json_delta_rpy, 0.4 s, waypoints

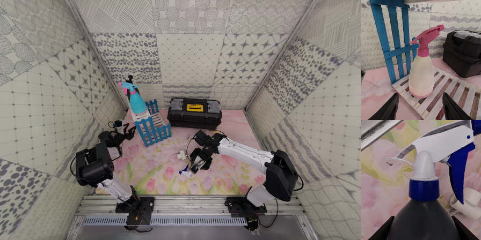R 194 -41 94, -16 33 -93, 62 77 17, 72. L 433 401 150, 92 -38 -9, -38 -93 3, 59. Camera -46 61 801, 64 0 -77, 0 -100 0

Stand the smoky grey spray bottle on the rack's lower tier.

{"right": {"position": {"x": 11.7, "y": 18.9, "z": 27.9}, "rotation": {"roll": 10.9, "pitch": 3.0, "yaw": -6.1}, "grip": 0.70}, "left": {"position": {"x": -53.2, "y": 4.9, "z": 24.9}, "rotation": {"roll": -1.4, "pitch": 3.9, "yaw": 1.5}, "grip": 0.54}}
